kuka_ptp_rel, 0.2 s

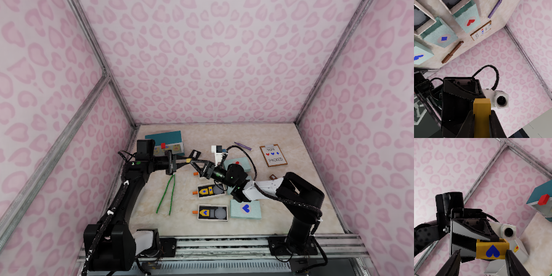R joints 52 105 49 69 -15 60, 281 120 252, 38 90 21, 57 -5 -82, 48. L joints 0 71 56 -31 63 -100, 291 151 249, 30 -89 -34, 83 7 55, 16. Camera -112 66 893, 64 0 -77, -1 -100 0

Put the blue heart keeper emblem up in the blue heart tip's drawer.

R: PTP_REL {A1 -0.04, A2 0.08, A3 0.00, A4 0.20, A5 0.08, A6 -0.07}
R: GRIP(48.7)
L: GRIP(0.0)
